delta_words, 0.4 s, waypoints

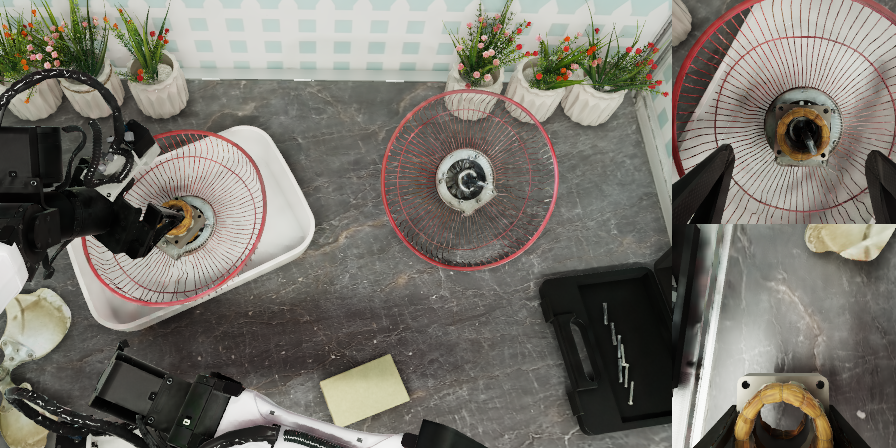R -220 811 73, -50 86 -13, -12 8 99, 58. L -230 715 372, 44 74 51, 78 -3 -63, 84. Camera 867, 2 90 43, 100 -2 0

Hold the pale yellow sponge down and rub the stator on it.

R left 57 up 9 away 4 tipaway 4 cw 6 tipleft 3 close 13 L right 8 down 19 near 3 tipnear 2 cw 1 tipright 1 close 1
